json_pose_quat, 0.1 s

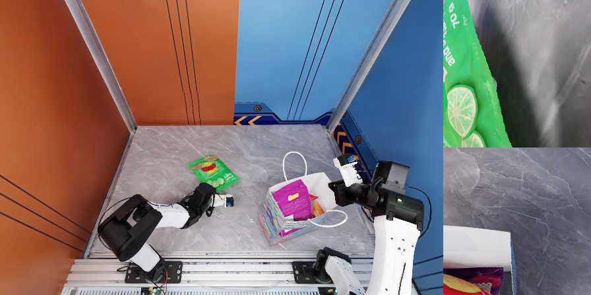R 211 -314 262, 66 19 -73, 28 -96 0, 2. L 311 96 39, 74 -31 -59, -61 4 -79, 13. Camera -138 51 879, 64 1 -77, 0 -100 -1
{"right": {"position": [0.211, -0.314, 0.262], "rotation": [0.054, -0.920, -0.131, -0.366], "gripper": 0.002}, "left": {"position": [0.311, 0.096, 0.039], "rotation": [0.211, -0.567, 0.689, -0.399], "gripper": 0.013}}

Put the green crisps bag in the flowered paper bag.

{"right": {"rotation": [0.053, -0.920, -0.132, -0.366], "gripper": 0.000}, "left": {"position": [0.295, 0.102, 0.067], "rotation": [0.209, -0.569, 0.690, -0.395], "gripper": 0.000}}
